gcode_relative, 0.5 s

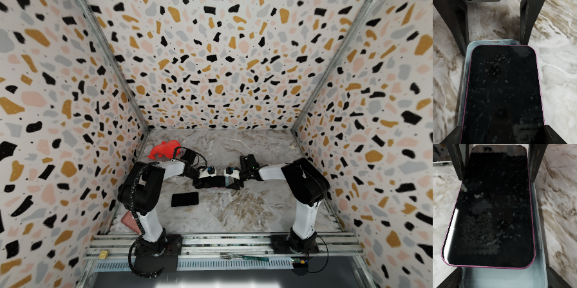R 307 -19 15, -1 81 -59, 100 -1 -2, 74. L 298 89 39, -3 -71 -70, -100 3 1, 71. Camera -54 61 794, 64 -2 -77, -1 -100 1

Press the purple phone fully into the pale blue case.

T1 G91 G1 X0.7 Y-0.2 Z0.7 A0.0 B0.0 C0.0 S56.4
T2 G91 G1 X-0.1 Y-12.2 Z-2.2 A0.0 B0.0 C0.0 S56.3
